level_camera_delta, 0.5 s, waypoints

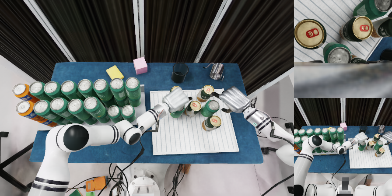R 342 697 260, -33 94 7, -63 -28 73, 75, tips -27 81 134, -36 143 143, -42 84 99, -60 84 95, -65 80 62. L 159 716 254, 34 94 -4, 82 -28 49, 86, tips 19 76 138, 31 150 143, 34 83 89, 46 79 72, 62 74 65. Camera 861, 0 93 38, 100 0 0

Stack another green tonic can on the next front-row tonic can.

R500500500500500500508t500501499i500500500m500500500r500500500 L499539500500500500506t500500500
